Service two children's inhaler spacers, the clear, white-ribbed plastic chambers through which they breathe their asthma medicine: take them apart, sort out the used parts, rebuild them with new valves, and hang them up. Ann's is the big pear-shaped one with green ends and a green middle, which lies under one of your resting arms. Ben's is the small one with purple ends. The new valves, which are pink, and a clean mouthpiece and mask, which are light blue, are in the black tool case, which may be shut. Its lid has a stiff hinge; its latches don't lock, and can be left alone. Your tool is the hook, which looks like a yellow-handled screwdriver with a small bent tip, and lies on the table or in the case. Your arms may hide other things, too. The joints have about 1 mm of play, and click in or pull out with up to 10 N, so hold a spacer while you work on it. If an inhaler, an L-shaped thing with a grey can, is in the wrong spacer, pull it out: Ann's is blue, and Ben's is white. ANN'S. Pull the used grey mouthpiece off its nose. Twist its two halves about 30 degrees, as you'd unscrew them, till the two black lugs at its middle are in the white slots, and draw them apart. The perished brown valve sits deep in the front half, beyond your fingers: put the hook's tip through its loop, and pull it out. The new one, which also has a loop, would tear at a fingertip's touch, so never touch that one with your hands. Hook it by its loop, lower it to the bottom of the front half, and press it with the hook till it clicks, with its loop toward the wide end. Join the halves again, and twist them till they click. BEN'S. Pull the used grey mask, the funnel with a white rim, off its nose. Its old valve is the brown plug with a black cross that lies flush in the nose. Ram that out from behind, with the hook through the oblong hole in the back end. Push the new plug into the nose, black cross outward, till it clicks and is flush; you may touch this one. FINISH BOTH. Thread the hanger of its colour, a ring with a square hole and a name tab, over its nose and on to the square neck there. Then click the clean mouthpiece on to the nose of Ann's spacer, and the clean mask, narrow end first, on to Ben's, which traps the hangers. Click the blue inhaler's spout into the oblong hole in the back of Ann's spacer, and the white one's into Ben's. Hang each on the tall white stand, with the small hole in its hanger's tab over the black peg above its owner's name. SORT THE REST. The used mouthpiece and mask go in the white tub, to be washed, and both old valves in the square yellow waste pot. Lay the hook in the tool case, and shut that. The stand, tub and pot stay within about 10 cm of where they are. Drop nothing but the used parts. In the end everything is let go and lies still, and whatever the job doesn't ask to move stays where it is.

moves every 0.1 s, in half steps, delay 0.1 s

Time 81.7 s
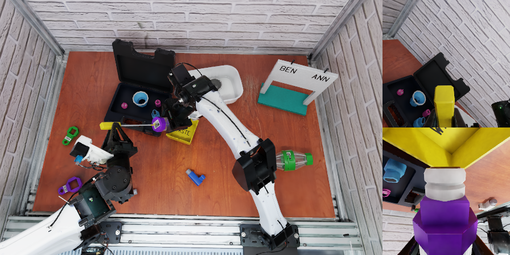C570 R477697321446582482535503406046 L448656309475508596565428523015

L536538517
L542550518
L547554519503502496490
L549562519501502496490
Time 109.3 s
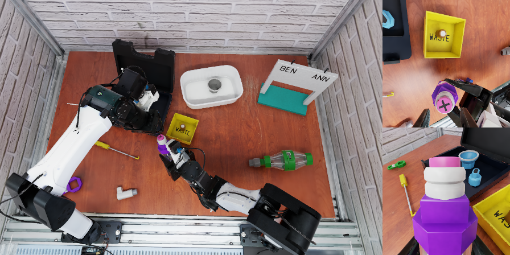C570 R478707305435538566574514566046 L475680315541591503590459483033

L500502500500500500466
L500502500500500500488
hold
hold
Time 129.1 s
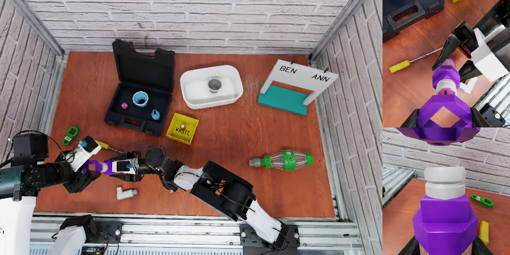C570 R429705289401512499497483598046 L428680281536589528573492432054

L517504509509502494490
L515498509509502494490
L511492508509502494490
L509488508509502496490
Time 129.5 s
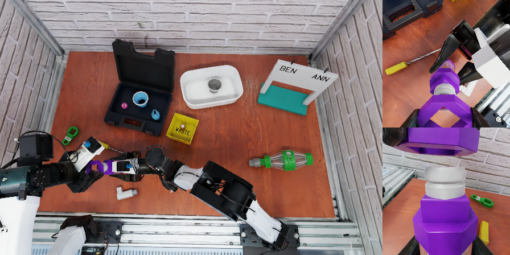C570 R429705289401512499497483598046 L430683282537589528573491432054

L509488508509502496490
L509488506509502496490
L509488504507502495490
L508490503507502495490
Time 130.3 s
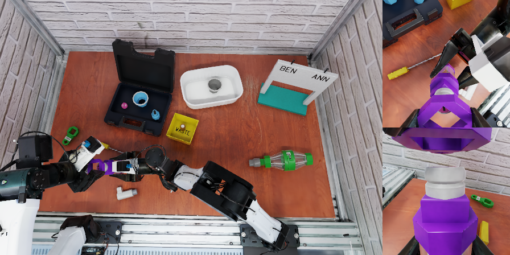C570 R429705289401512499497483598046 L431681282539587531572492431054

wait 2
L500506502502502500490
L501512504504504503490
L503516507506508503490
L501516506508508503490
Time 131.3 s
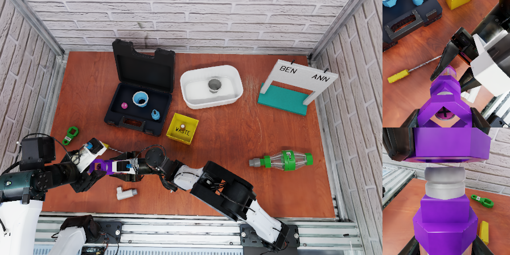C570 R429705289401512499497483598046 L431683283539586533570495429054

hold
hold
hold
hold
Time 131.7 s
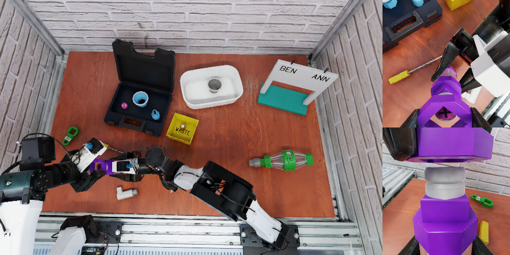C570 R429705289401512499497483598046 L431683283540586533570495429054

L500504500
L502506500
L502508500
L502510502
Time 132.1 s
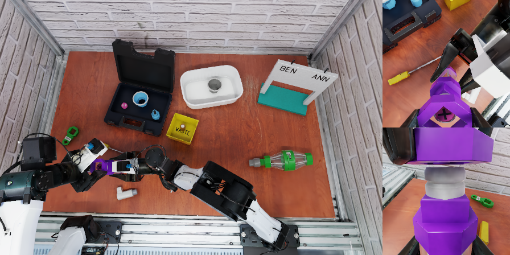C570 R429705289401512499497483598046 L432684283540586532569495428054

L499512504
L501518506
L505522507
L505524507
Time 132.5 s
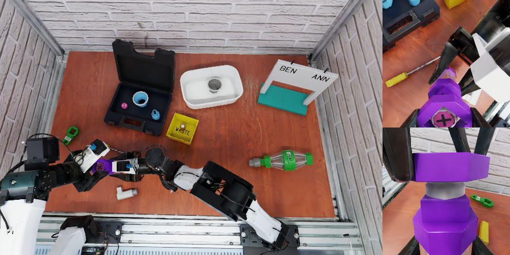C570 R429705289401512499497483598046 L432687284540586532568495427054

L503520507
L503516507
L503514507
L503516505
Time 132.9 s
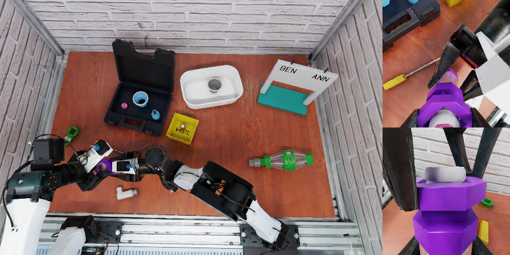C570 R429705289401512499497483598046 L433690284539586533568497427054

L503518505
L504512503
L502508502
hold
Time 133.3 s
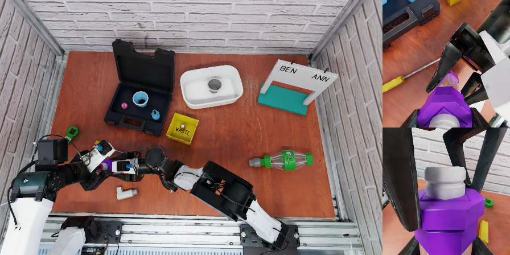C570 R429705289401512499497483598046 L434692285539586533568496427054

hold
hold
hold
L498500500498498500514
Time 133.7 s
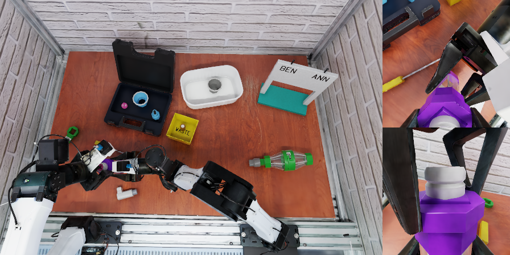C570 R429705289401512499497482598046 L434692285539586533569496427054

L498500500498498502511
L498500500498498502510
hold
hold
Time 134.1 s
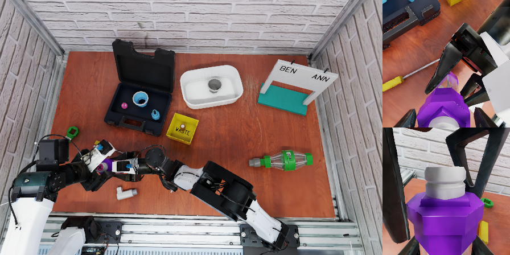C570 R429705289401512499497482598046 L434692285540586533569496428065

hold
L485474491
L475446483
L467424478
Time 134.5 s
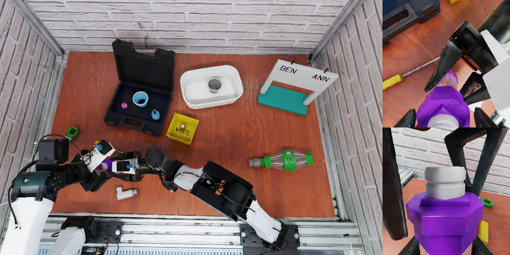C570 R429705289401512499497482598046 L432690284538587532571495429065

L477428504498492500500
L493442527492484497500
L500456545491476494500
L501470563491468496506
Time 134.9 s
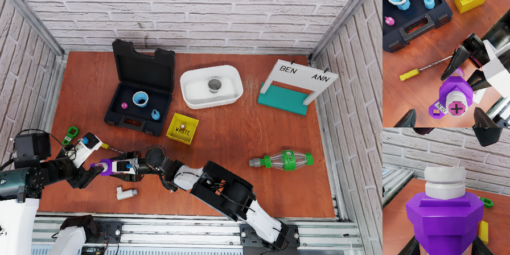C570 R429705289401512499497482598046 L429679289536587535575496434065

L497480575494464501506
L496478589500460502500
L493480572504468503500
L495492574504466503500
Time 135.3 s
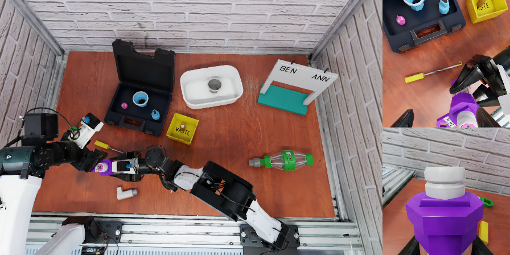C570 R429705289401512499497482598046 L430678300530589535584492447070

L500500579504464503500
L503506596502462502500
R518500513498510498490 L506512603502458502507
R534500524495522493490 L506512605504456503507
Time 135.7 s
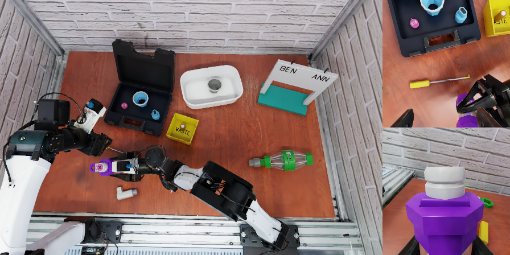C570 R429705289401512499497482598046 L431680309524591535591492459072

R549502535494530491490 L510512601506456503500
R553494542494536491490 L513514600506456503500
R554492548494538491490 L514518600506456503500
R559500555492540488490 L517522599504456503500
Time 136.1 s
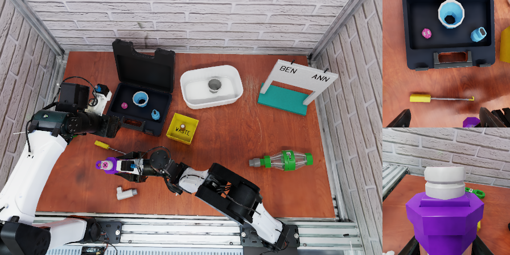C570 R436704292402516512509484598046 L435686324515592536597493479077

R545506545494532491490 L507512572506466503500
R547512543494532489490 L510514569506466503505
R549514541492534488490 L516518570506464503505
R559514543490536486490 L524526583506462503500
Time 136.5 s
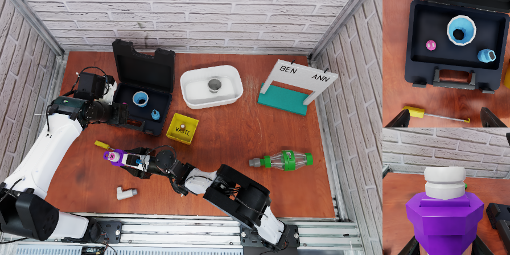C570 R442705297405520526523486596046 L438690335508593536600494495081

R548506539492530490490 L519524566504470503500
R551506542494532491490 L518526560504468503500
R556510541492534488490 L521526563504466503500
R562516542490536486490 L526532568503464505500
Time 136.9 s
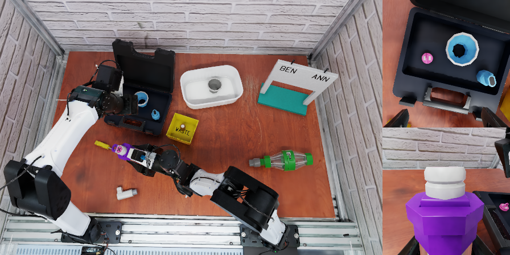C570 R448704302410523536534487593046 L443696343503593536600494507081

R552514536492530488490 L521530553501470504500
R547512533494526491490 L517530540501476506500
R542514526494522491490 L510520534501480506500
R540514524494520491490 L510518532501482506500
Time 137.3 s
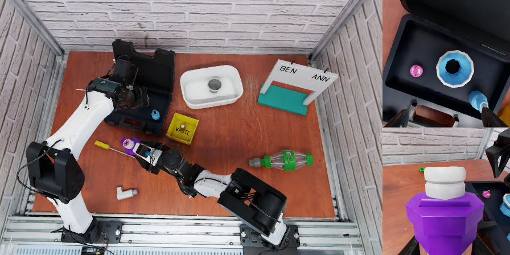C570 R454704307417528548546487588046 L449701352497594535598495520081

R537510521493518493490 L506520525499484506500
R533508518495516493490 L505520517499488508500
R530510516495514495490 L504518513499490508500
R528510513495514495490 L501516514499492508500
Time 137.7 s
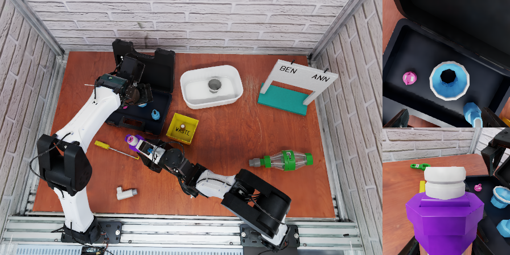C570 R457704309420530552551488585046 L451704355495594535597496525081

R528512513495512495490 L501514514499492506500
R528510513497512493490 L499516514499492506500
R528508513497512495490 L500516512499494508500
R525508511497510495490 L499512508499494508500
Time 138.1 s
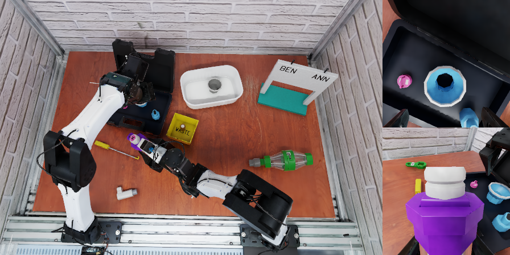C570 R459705310422532555554488583046 L452706357493594534596496528081

R521508508497508495490 L495508505499496506500
R517508507497506495490 L491506503499496506500
R517508507498506498490 L491504503499498506500
R517506507498506498490 L491504503499498506500
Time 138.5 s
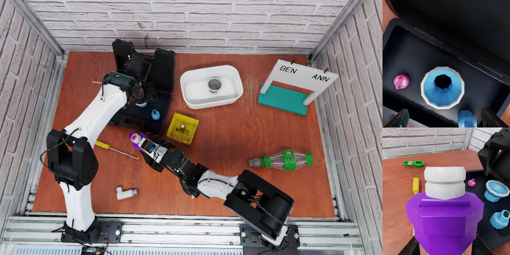C570 R460705310423533555555488583046 L453706357493594534596497529081

R513504506 L491504504499498506500
R508500503 L493504503
L496504501
L496504499
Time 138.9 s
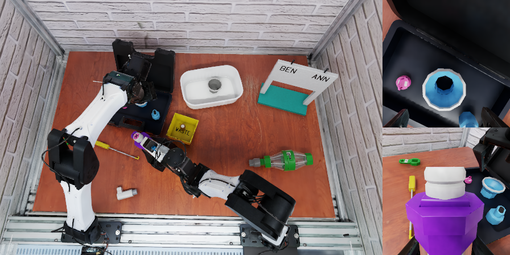C570 R461705311425533557557488581046 L452707358491594533596499530081

hold
hold
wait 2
L499516508500502500496
L497528516
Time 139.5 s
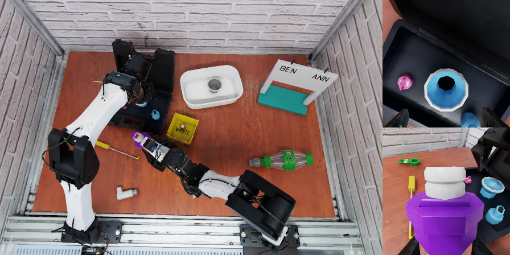C570 R462705311425533557557488581046 L452707358490594533595500530080

L496538520
L497528518
L495518517
L493514517505502497500
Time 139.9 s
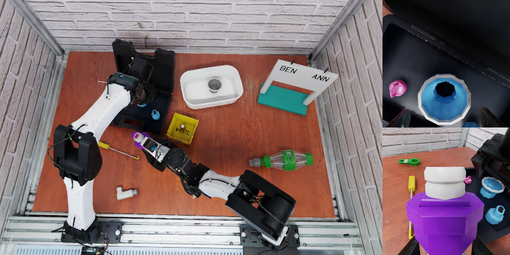C570 R462705311425533557557488581046 L452713359490594532596501530078

L491518515
L492524511
L493530507
L493534503
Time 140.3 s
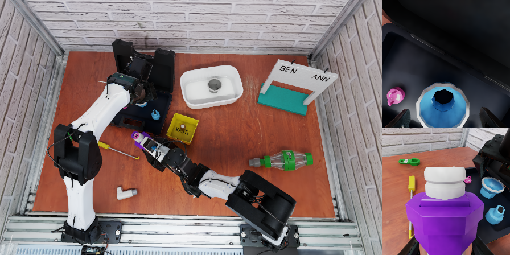C570 R462705311425533557557488581046 L452713361490593535595499530078

L491532503
L492526501
L492520499
L492516497
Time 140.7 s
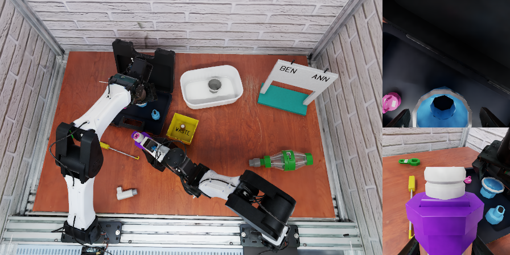C570 R462705311425533557557488581046 L452716362490593535595499530078

L494514497
L494514497
L494512497
L495512495
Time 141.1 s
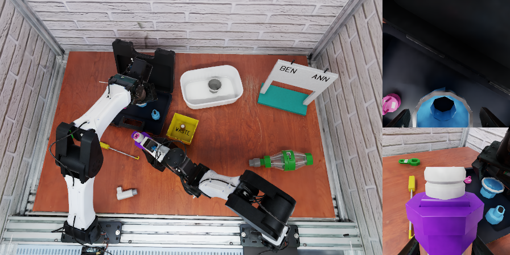C570 R462705311425533557557488581046 L451716362490593534596499530078

L498508498
hold
hold
hold
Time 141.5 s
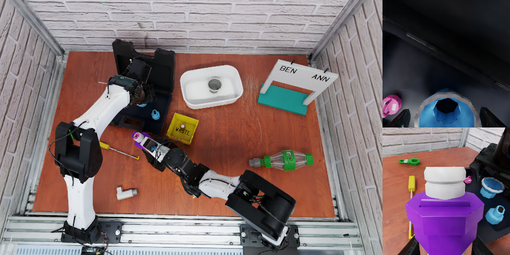C570 R462705311425533557557488581046 L451717362491594534596499529078

hold
hold
hold
L500500500500500502460
L500500500500500502460
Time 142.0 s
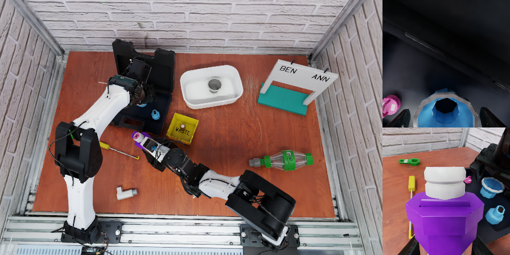C570 R462705311425533557557488581046 L451718362491594533596499529062

L500500500500500502460
L500498500500500502460
L500498500500500502460
L497472493498500502490
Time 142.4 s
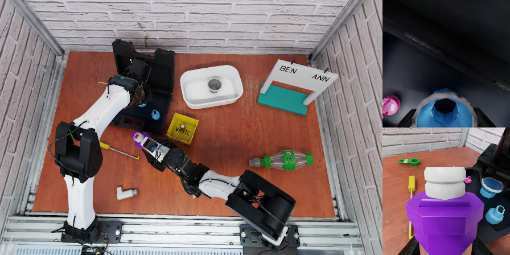C570 R462705311425533557557488581046 L451718362491594533596499529061

L496444487495500503490
L498410489
L499384494500498500490
L501378460496496489490
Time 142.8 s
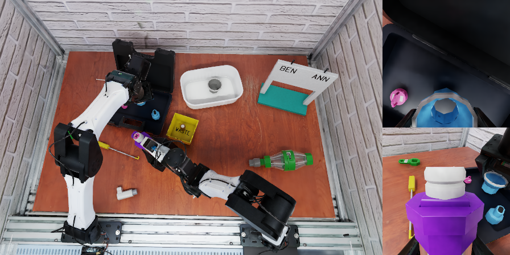C570 R462705311425533557557488581046 L451711362491594532596500529061

L502386419489496480490
L499388384483494471490
L498374374484490465490
L494368377487488459490
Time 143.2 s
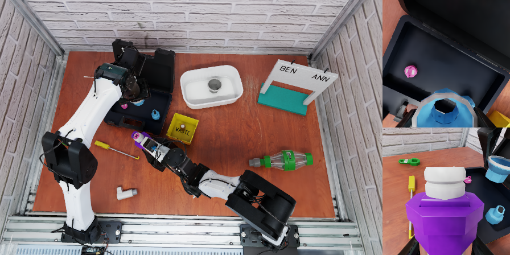C570 R462705311425533557557488581046 L451695351499597526595493530061

L491376381487486457490
L495404383485488459490
L500426386482488462490
L505442395484490465490
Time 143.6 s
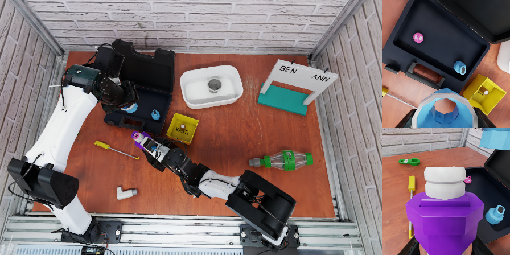C570 R462705311425533557557488581046 L449680338513597523591480536061

L507456404486490467490
L508464412489490472490
L508470422492492476490
L510472435494492479490
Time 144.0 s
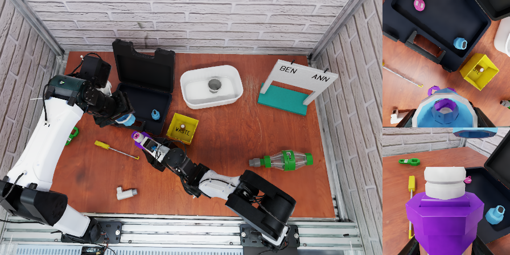C570 R462705311425533557557488581046 L448676325524596515587472541061

L507474450497492481490
L509482463499494486490
L512488470500494488490
L514490476502496488490
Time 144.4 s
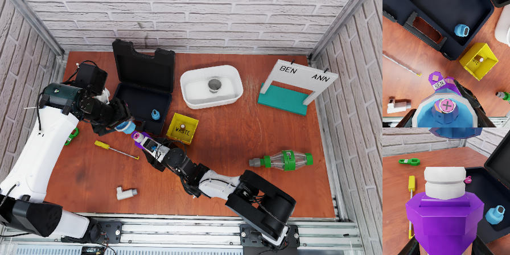C570 R462705311425533557557488581046 L449677319529595511584469545061

L516490479504496491490
L517488483506498489490
L517488483506498489490
L517486483506498491490
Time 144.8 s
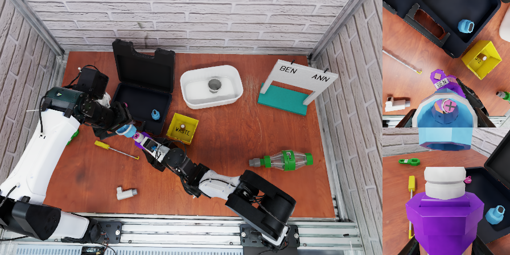C570 R462705311425533557557488581046 L449679317530595510583469547061

L515480486508498491490
L512478488508498491490
L510476488508498491490
L508476487505498493490
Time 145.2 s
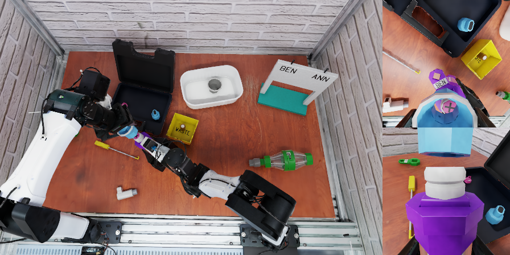C570 R462705311425533557557488581046 L450680317530595511583468547061

L508476487505500493490
L508480489505500493490
L505488493
L505498497
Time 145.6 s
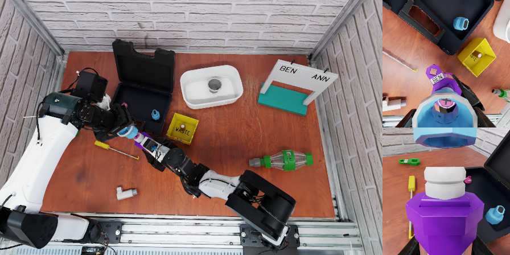C570 R462705311425533557557488581046 L451676315533593514581464546061

hold
hold
L500504502
L500504502
